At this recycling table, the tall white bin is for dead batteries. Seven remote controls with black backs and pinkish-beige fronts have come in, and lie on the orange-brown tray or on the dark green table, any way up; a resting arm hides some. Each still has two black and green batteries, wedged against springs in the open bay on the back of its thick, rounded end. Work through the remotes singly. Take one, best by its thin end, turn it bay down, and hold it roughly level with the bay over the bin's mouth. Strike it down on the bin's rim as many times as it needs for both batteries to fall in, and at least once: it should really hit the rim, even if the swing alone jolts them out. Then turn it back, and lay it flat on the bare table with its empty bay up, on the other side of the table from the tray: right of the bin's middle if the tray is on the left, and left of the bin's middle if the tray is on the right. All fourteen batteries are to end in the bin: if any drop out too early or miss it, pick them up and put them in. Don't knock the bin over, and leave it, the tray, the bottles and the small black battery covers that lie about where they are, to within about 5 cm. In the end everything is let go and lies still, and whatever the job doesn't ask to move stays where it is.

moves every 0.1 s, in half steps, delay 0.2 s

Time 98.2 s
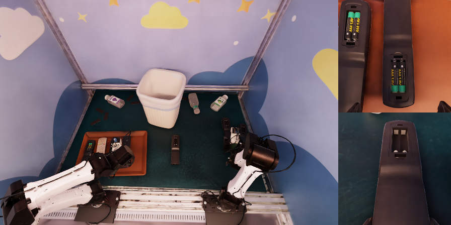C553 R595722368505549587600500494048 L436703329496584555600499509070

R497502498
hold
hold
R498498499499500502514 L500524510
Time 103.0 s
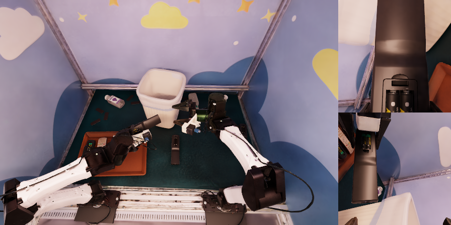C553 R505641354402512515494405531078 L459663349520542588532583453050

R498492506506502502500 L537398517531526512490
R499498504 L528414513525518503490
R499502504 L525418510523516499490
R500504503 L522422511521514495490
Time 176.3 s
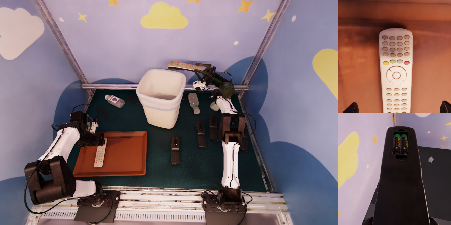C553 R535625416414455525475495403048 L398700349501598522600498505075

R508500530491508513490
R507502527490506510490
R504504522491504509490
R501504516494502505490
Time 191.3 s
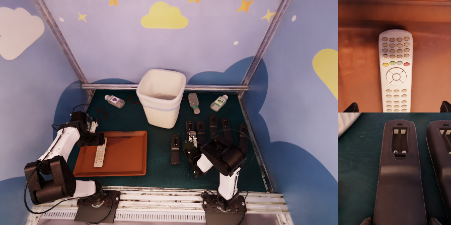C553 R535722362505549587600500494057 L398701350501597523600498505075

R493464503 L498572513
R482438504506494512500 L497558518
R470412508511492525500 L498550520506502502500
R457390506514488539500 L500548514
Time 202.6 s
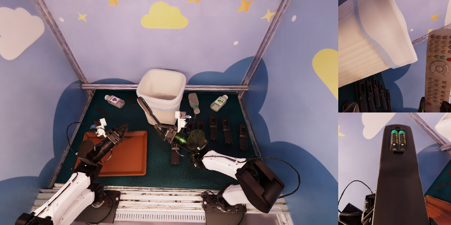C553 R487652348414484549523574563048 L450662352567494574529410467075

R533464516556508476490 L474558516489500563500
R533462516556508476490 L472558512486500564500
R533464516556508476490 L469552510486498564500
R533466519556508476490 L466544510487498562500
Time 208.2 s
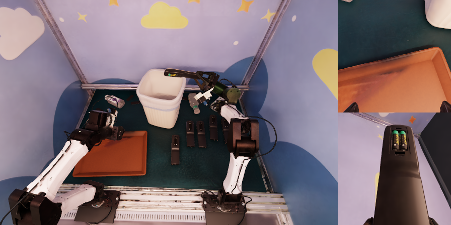C553 R533623402415464538514414451048 L430679358515579560598498478075

R513514547549520483490
R512514545548520485490
R510512544548522485490
R509512543548522488490
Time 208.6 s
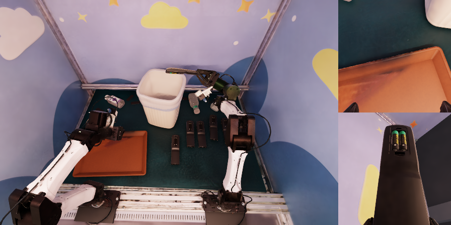C553 R535624408414463534502429429048 L430680358515579560598498478075

R506510543548522488490
R506510543547522489490
R504512535532518493490
R502512531528516495490
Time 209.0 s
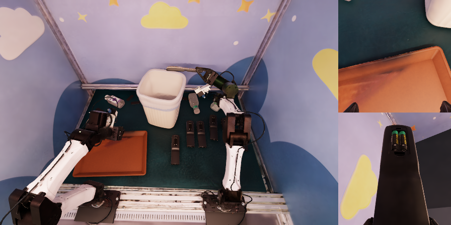C553 R536624413413461531491451413048 L430680358515579559598498478075

R501510530527516497490
R500508532530516497490
R498512533531516498490
R498510533533518499490
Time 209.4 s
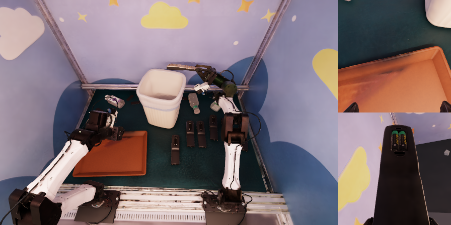C553 R536624416413460529483469406048 L430680358515579559598498478075

R497510532527516500490
R497510525515512503490
R497506522505510506490
R496506519500506507490
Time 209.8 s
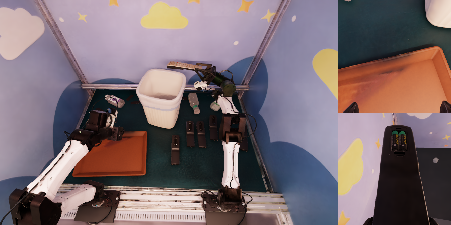C553 R536625418413458526477488403048 L430680358515579559598498478075

R496506519497506508490
R499504519494504508490
R498506520494504508490
R499506519493504510490
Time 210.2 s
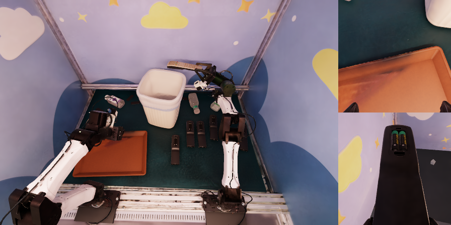C553 R536625418413458525476492403048 L430680358515579559598498478075

R501504516494504508490
R502502511497502505490
R504504508
R505504503
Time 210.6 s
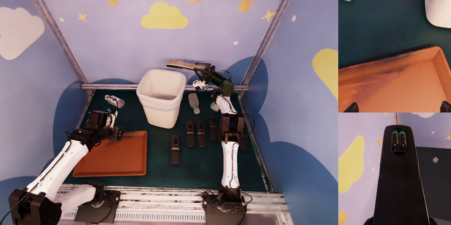C553 R535625420414456527475490404048 L430680358515579560598498478075

hold
R502494494
R502492494
R502492494
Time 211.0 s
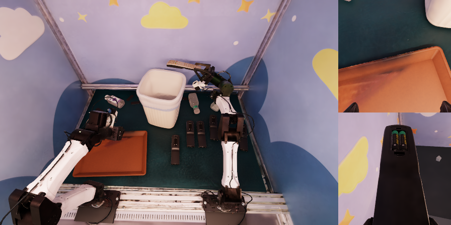C553 R535627421415456528474487404048 L430680358515579560598498478075

R501492496
R501494496
R501496496
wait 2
R497530498498496489490
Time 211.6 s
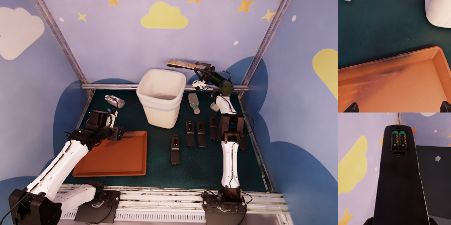C553 R535626421415456528474488404048 L430680358515579560598498478075

R496560499499494477490
R496564499497492476490
R488586503494486467490
R481602506490480459490
R475610507495490479490
R473616507497504505490
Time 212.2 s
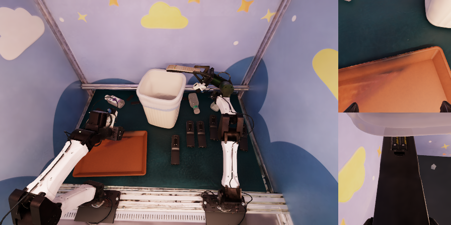C553 R534632420410464524477492403048 L430680358515579560598498478075

R493548503492500497490
R507458490496490478490
R512426487495490479490
R521420491498502503490
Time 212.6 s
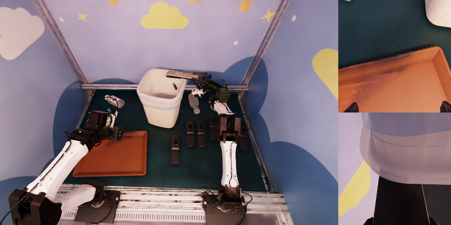C553 R533642422410464525477491403048 L430680358515579560598498478075

R527454507490514527490
R523448509494520540490
R506468499500510517490
R489486487506496492490
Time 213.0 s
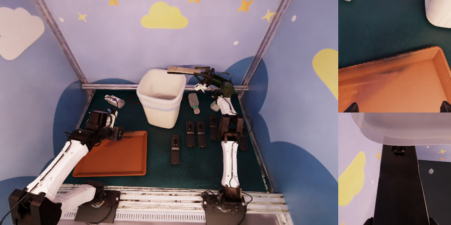C553 R536634421410464526476489403048 L430680358515579560598498478075

R476516483507484470490
R466550486500476458490
R464598502495488479490
R467634516488502503490
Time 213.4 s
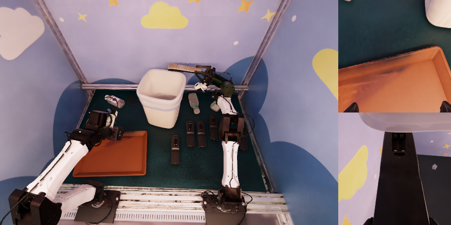C553 R536631420410464525476494403048 L430680358515579560598498478075

R483574513485496497490
R503464492495488479490
R512416484500490483490
R521418491497504508490
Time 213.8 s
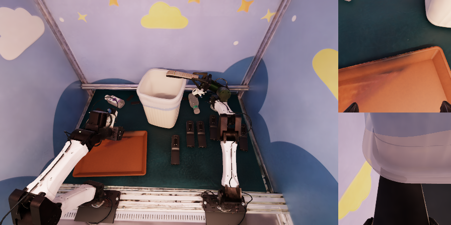C553 R534642422409466525477491403048 L430680358515579560598498478075

R527462510487514528490
R523462512494520540490
R516450499504518532490
R510438485515514520490
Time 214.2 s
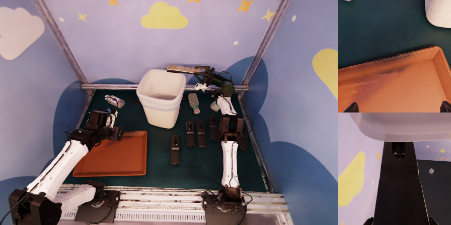C553 R536634421410465526477489403048 L430680358515579560598498478075

R502434477519508511490
R497444476515506506490
R495454479512504504490
R494460481512502501490
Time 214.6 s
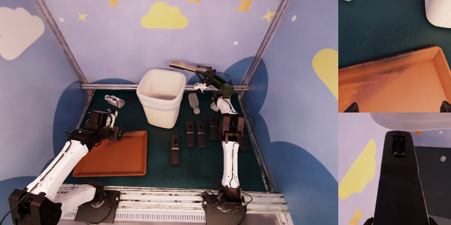C553 R539632423416456532472485405048 L430680358515579560598498478075

R493464483510500500490
R494478488507500500490
R496490495
hold
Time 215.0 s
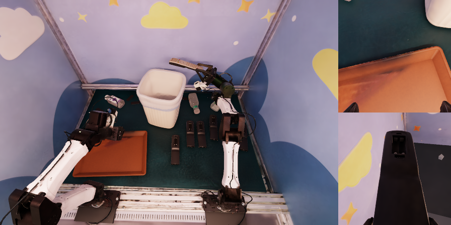C553 R538627421417454531471489405048 L430680358515579560598498478075

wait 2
R510500497490498500490
R517500493483498500490
R534500480468496504490
R545500471455494505490
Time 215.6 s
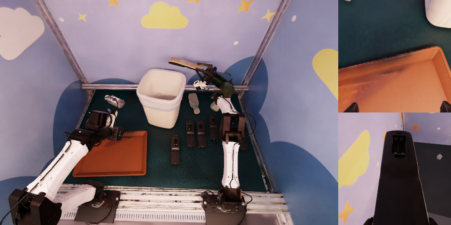C553 R538626420417453531471489405048 L430680358515579560598498478075

R560502464448494507490
R563506459444494509490
R557518455443494511490
R550526454439492513490
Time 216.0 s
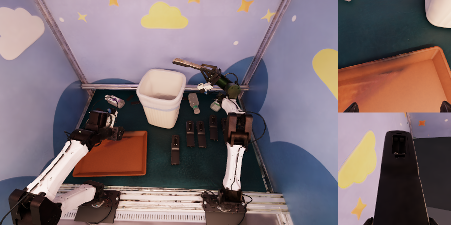C553 R544623415419456539472471409048 L430680358515579560598498478075

R547534452438494515490
R545536451437494516490
R544542448437496519490
R542546449439498520490
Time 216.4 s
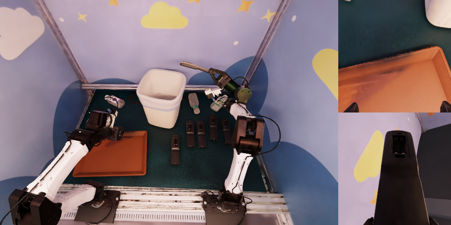C553 R553623407423461550474447419048 L430680358515579560598498478075

R539554449438498522490
R536560450437500523490
R533568450437500523490
R529574449435500525490
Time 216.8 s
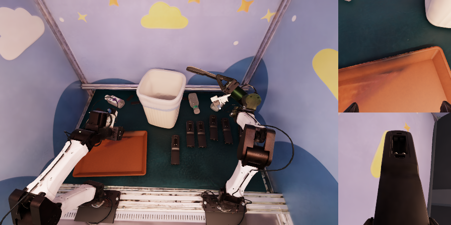C553 R560625397429467562478426436048 L430680358515579560598498478075

R523580450435500525490
R519588450434498527490
R513594448436498528490
R508600447435496530490
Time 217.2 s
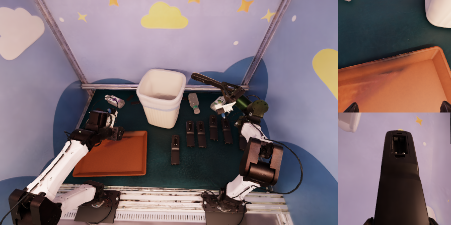C553 R564630387435476572484411457048 L430680358515579560598498478075

R503604448433494528490
R498606447433492528490
R492608445434492531490
R487614442434490531490
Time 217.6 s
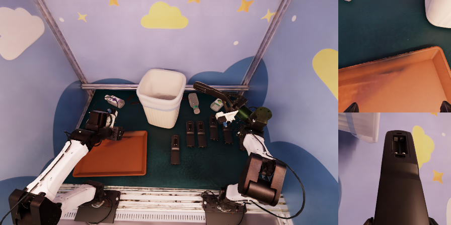C553 R566639378440488579494402481048 L430680358515579560598498478075

R483616441434488534490
R481612440434488534490
R480612439436488535490
R478610435436488535490
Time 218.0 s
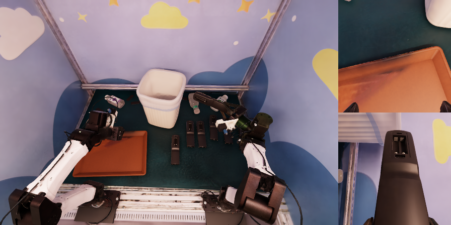C553 R566650370443503582505400507048 L430680358515579560598498478075

R474608433438488535490
R474606430439488537490
R472604429440488539490
R472602426439488540490
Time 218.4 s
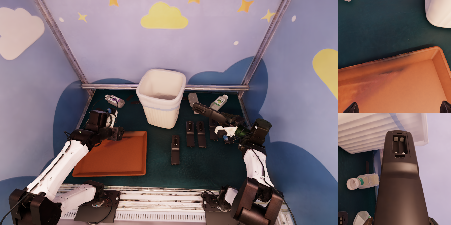C553 R565663363444518581517407532048 L430680358515579560598498478075

R470598425441490541490
R467592422443492543490
R465588421443494545490
R465584421445496546490
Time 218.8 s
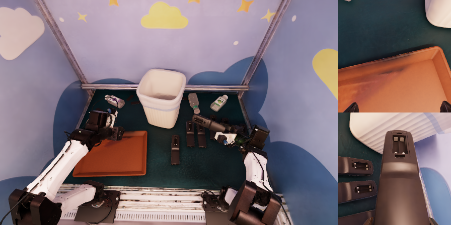C553 R565676355443532576527421554048 L430680358515579560598498478075

R467580422445498546490
R467578422445500546490
R465574421443502548490
R464572420443502548490
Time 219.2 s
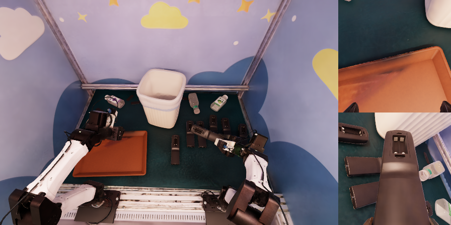C553 R564687346441543568538440571048 L430680358515579560598498478075

R459568419444504551490
R458566418446504552490
R454566420447506553490
R453562425451506551490
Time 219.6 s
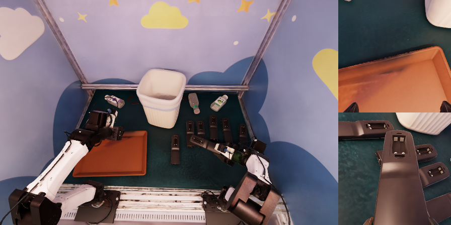C553 R563699336438552559546464581048 L430680358515579560598498478075

R455560439462506546506
R459552454474504540500
R465532470486504534500
R472524485495506528500
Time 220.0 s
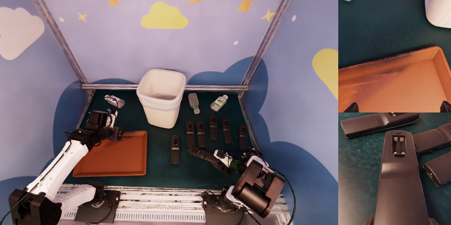C553 R560711326432556547551490585048 L430680358515579560598498478075

R479522492498506523500
R480526490497506522500
R481526492496504519500
R483524490496504517500
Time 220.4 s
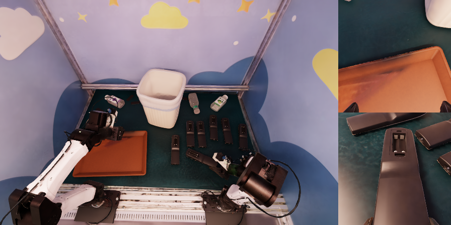C553 R558716325429553546552495585048 L430680358515579560598498478075

R484524488494504515500
R484524488495504514500
R483518486494504515500
R483518486494504515500
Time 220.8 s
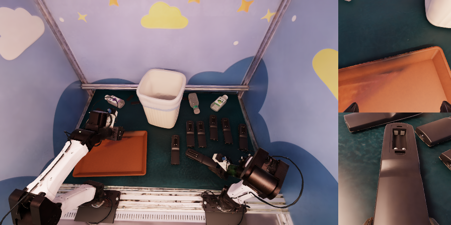C553 R558719325428552547552495585048 L430680358515579560598498478075

R483518486492504514500
R482514484492504514500
R482510484492504514500
R482506484491504516500
